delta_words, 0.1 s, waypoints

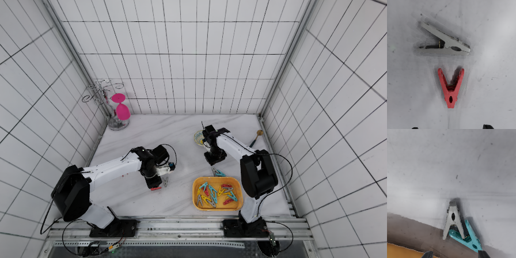R 114 803 436, 2 100 2, 90 -3 44, 36. L -196 805 327, 0 100 -1, 46 -1 -89, 46. Camera 887, 0 77 64, 100 0 0

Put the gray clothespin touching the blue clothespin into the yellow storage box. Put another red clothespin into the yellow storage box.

R down 15 near 2 tipnear 1 ccw 1 tipleft 1 L left 7 down 11 near 1 tipaway 0 open 1
